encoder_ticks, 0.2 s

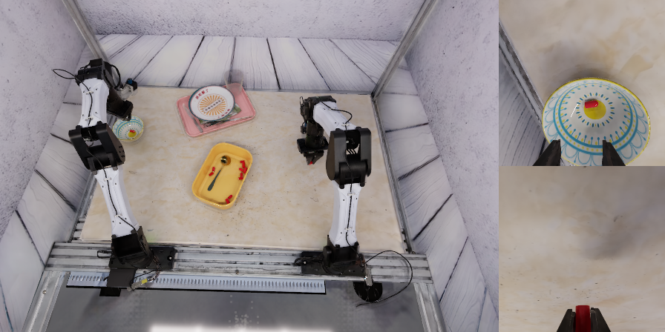R joints 9 128 102 -80 2 0, 361 -254 54, -25 -6 -96, 16 -99 2, 11. L joints 16 144 142 -77 0 40, 503 454 108, 19 6 -98, -37 -92 -13, 30. Camera -165 -37 951, 48 1 -87, 3 -100 1
2155,3506,3214,1138,2073,2047,11,2230,3684,3666,1170,2049,2499,30

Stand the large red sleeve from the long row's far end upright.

2155,3615,3370,1007,2051,2052,7,2230,3684,3666,1170,2049,2499,31
